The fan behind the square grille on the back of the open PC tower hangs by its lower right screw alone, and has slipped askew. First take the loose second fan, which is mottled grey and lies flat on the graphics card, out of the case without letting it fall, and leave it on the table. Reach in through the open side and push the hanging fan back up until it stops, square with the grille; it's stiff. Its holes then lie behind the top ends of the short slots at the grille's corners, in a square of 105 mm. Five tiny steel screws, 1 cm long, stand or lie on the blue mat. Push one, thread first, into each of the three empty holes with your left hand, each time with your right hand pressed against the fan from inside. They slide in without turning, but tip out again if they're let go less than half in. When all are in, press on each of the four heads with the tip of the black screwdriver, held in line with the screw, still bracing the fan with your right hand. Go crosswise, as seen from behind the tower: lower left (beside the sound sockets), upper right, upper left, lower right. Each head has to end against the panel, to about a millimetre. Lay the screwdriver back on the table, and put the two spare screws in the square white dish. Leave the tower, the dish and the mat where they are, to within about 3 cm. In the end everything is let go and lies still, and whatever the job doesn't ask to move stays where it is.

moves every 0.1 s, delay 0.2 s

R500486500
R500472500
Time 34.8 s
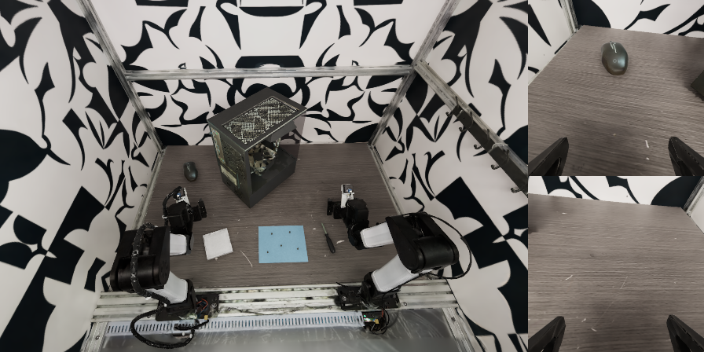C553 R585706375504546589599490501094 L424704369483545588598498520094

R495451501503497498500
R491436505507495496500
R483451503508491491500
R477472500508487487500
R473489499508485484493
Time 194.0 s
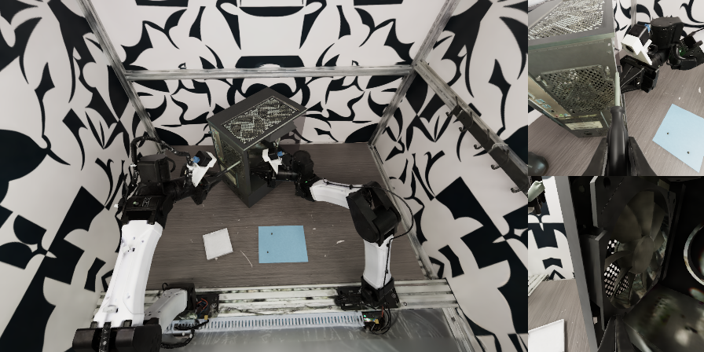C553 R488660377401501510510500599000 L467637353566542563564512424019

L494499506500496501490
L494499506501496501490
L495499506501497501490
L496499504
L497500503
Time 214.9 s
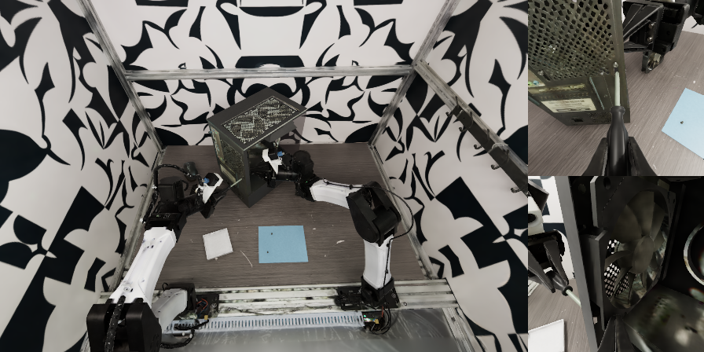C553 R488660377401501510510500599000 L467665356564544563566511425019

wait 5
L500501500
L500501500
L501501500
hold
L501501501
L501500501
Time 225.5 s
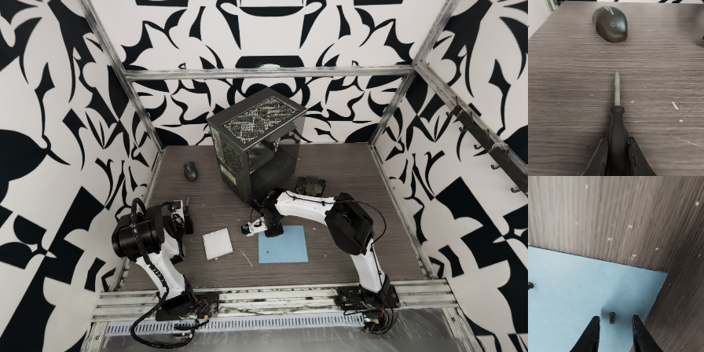C553 R510718341500600500476500597030 L418719363497548587600499504019

R503505496
R503504497
R501501498
hold
hold
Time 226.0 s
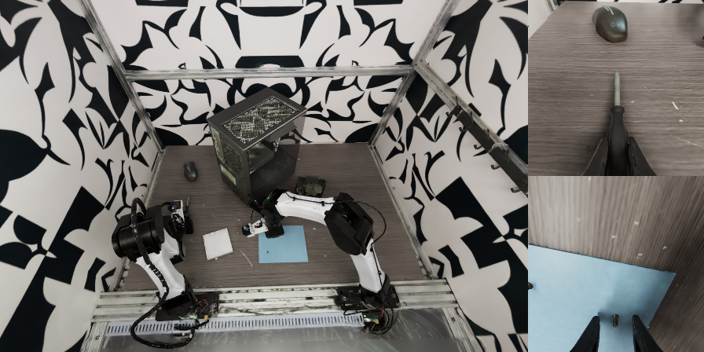C553 R510719341501600500476500597030 L418719363497548587600499504019

hold
hold
R500500500500500500469 L500500500500500500527
R500499500500500500469 L500500500500500500527
R500499500500500500488 L500500500500499500523
hold
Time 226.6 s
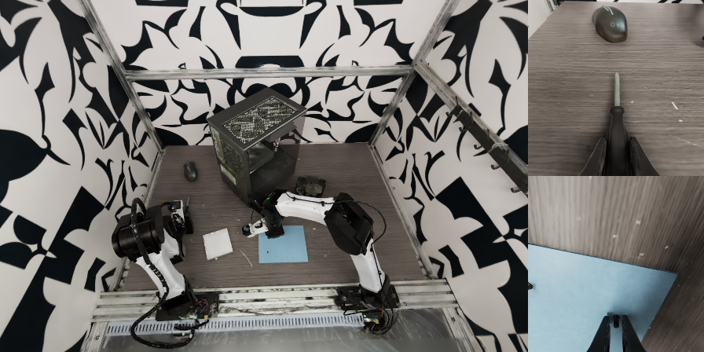C553 R511719340501600500476501597007 L418719363497548588600499504033

hold
L497500499
L497500499
R500488500 L498491499
R500477500 L499481500
R485466499501505504497 L499465501
R468456499502509509497 L499457501
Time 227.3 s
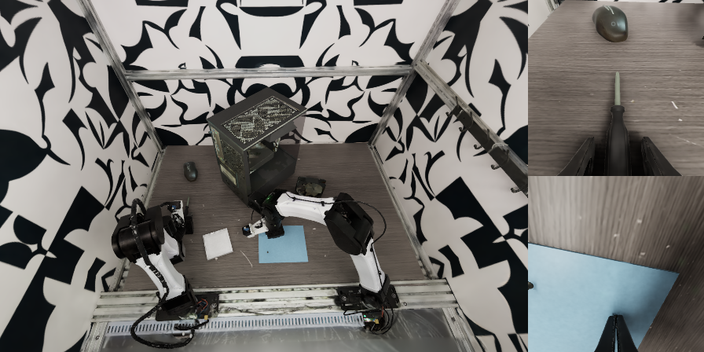C553 R511719340502600499476501597003 L418718363497549587600499504045

R455462497502513513497 L499461499496501499500
R450473492501514514497 L498468499493501499500
R453486491500515513497 L498477497491501498500
R452493493500516513497 L497479495489501498500
R449498496500516513497 L495476494488501498500
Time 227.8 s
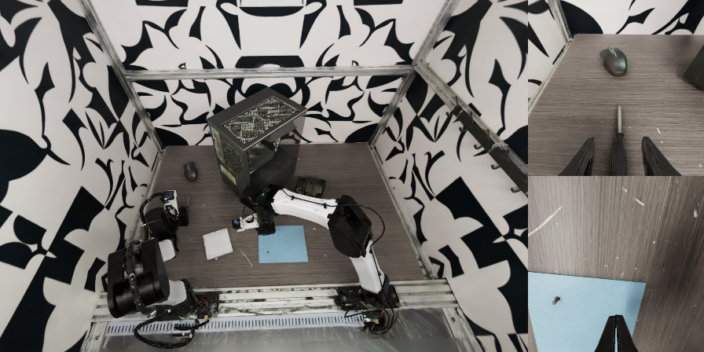C553 R500709339492600501487498599003 L417698364495544590600500505045

R448498498501516514497 L494471496489502499500
R445496498501516515497 L495471496490502499500
R443493499502517516497 L497476495490503499500
R443492500502516516497 L499480494491503499500
R442492500502516516497 L500483495493503499500
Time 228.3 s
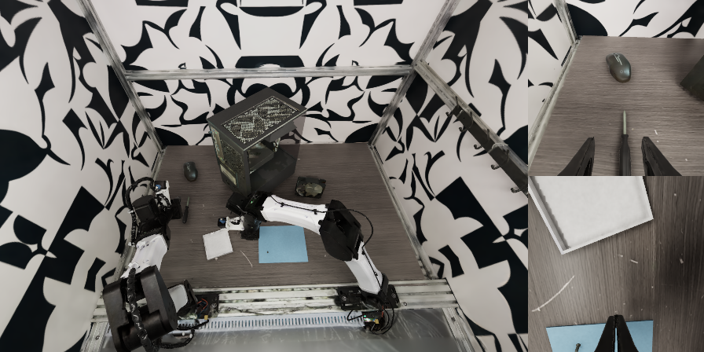C553 R484709336481598503505498600003 L414686363494552585600500507045

R442492500502517516497 L501483497495504499500
R444492501503517516497 L501484499497504500500
R448497502503516515497 L501486501499504500500
R454500504504514514497 L501488502500503500500
R459502507504512513497 L501489503501503501500
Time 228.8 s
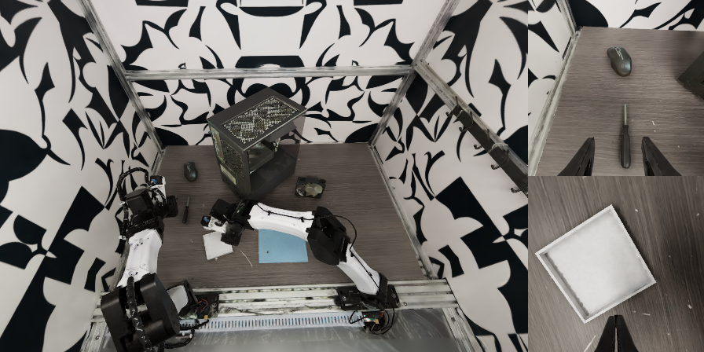C553 R466710333469595508523500597003 L413682361495559580600499507045

R465500508504510512497 L501487504502503501500
R472499509505508510497 L500486505503503502500
R477498509505505509497 L500485506504503502500
R481498509505503508497 L500487505504503502500
R484500508504502507497 L500492503502502501500
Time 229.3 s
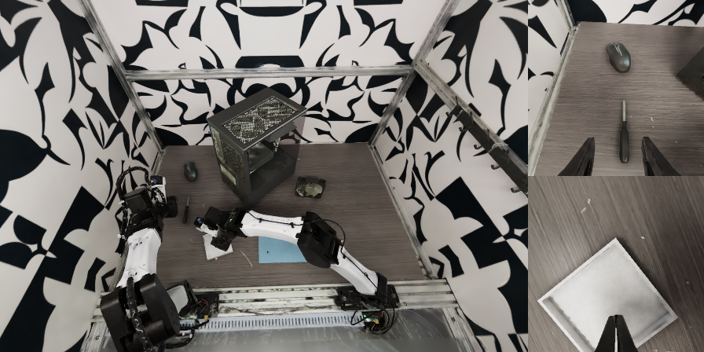C553 R458715332464592512534501594003 L414682361496561579600498506045

R486502507504502506497 L500496502
R489506506504501505497 L500497501
R490509505504501504497
R491508505504501503497
R490504505504501504497
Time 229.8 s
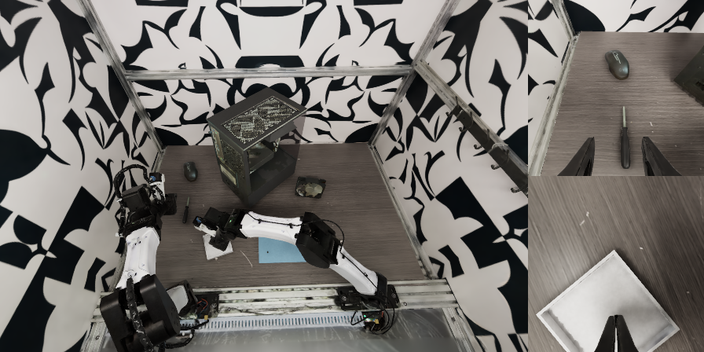C553 R456716333461591513536502593003 L414679362497559581600500504045

R490500505504501504497
R490498505503501504497
R490497505503501504497
R490497505503501504497
R491497504503501504497
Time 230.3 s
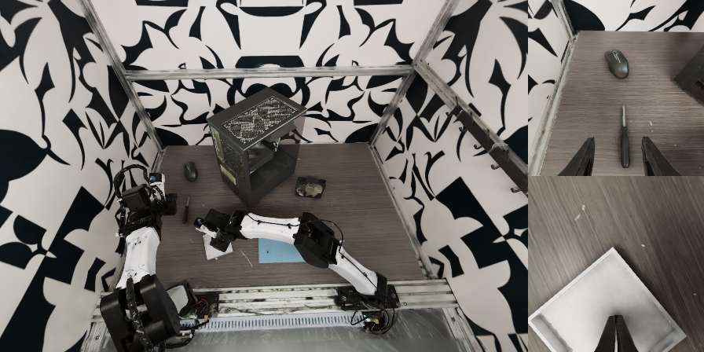C553 R456718333461591514536501593003 L414679362497559581600499504045

R493497503503500503497
R495497502
R498499501
hold
hold
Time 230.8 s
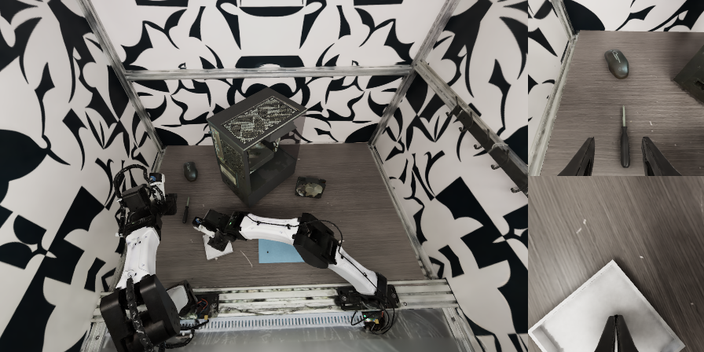C553 R453718334458589516536500593003 L414679362497559581600499504045

hold
hold
R501501500500500499514
R501500500500500499513
R501500499499500499510
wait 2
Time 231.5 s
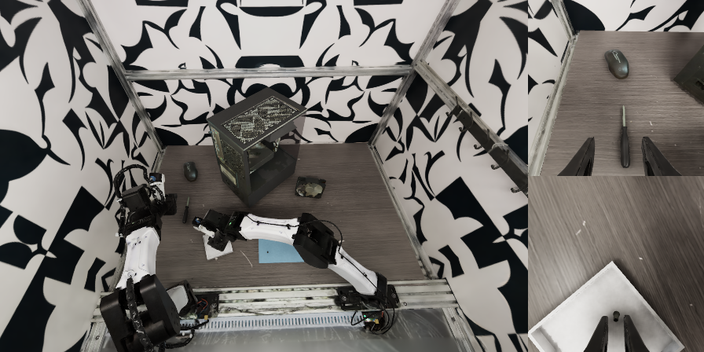C553 R453718334458589517536500593015 L414679362497559581600499504045

hold
R499487500
R499476501
R512468498500496497500
R527466494500491493500
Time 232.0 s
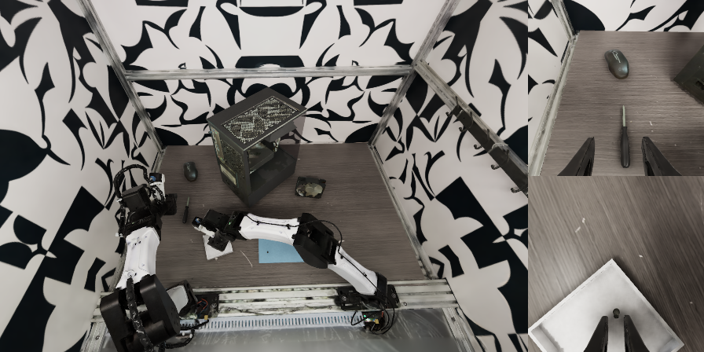C553 R453717334459590516536500593015 L414679362497559581600499504045

R543473490499487490506
R549472488499484490506
R544475490499486492500
R543480493499486492500
R546487491499485491500
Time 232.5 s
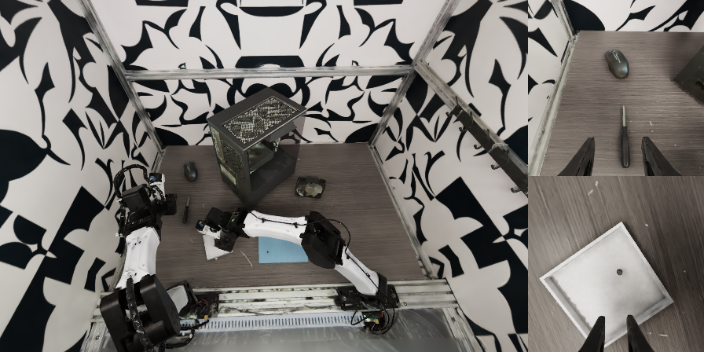C553 R464713330468594511525497597021 L414679362497559581600499504045

R544489490498486491500
R545487490498485491506
R545485491498484492506
R543486491498486492500
R546487490498485491500
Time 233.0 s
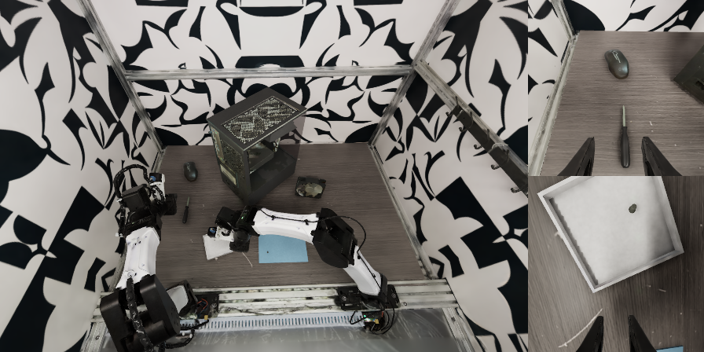C553 R478713327480598506508495600025 L414679362497559581600499504045

R545489490498485491500
R546490489498486491500
R535490493498490493500
R530489495499492495506
R527490496499493495506
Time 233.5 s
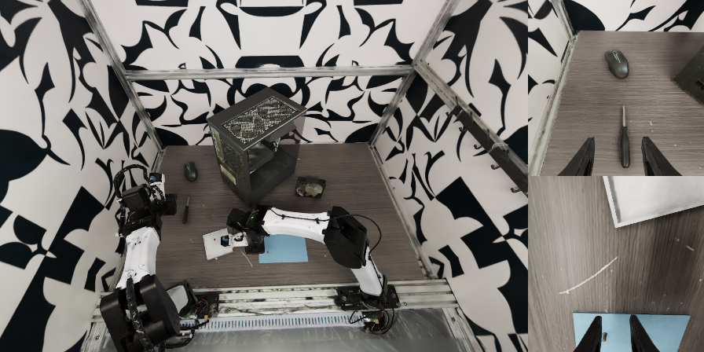C553 R492712324491600502490498600026 L414679362497559581600499504045

R529491496499494495500
R527490497499494495500
R525490498499495496500
R521490498500497497500
R521490498500497497500
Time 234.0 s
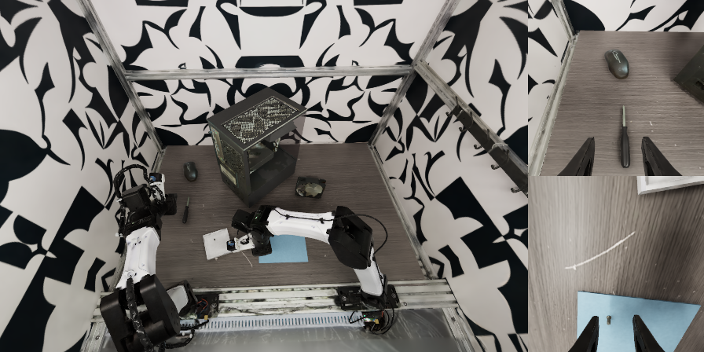C553 R498712322496600500482499598032 L414679362497559581600499504045

R521490497500497496500
R522490497499497496500
R522491497499497496500
R520491497499498497500
R517491498
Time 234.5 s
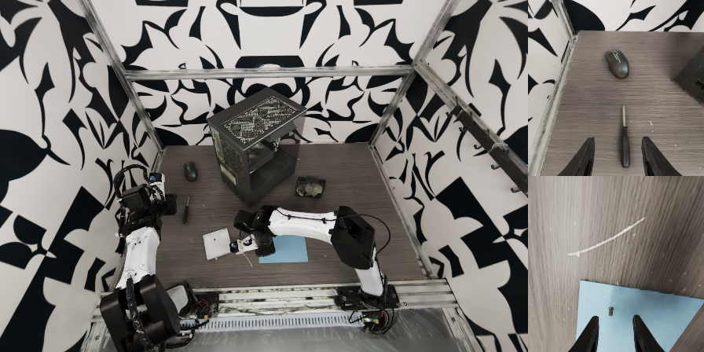C553 R501712322499600500478499597032 L414679362497559581600499504045

R515490499
R514490499
R514490499
R514490499
R512491499
